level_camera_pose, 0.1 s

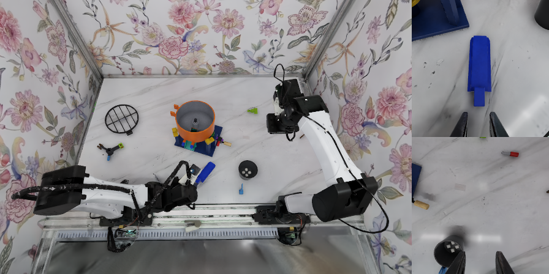R 260 691 435, -1 95 31, 100 0 3, 31. L -47 852 275, 43 70 57, 80 1 -61, 22. Camera 903, 0 87 50, 100 0 0
R565673359499595531600500503031 L488713319543570557580501439022

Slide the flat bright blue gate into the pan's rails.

L489714319543570557579501439038
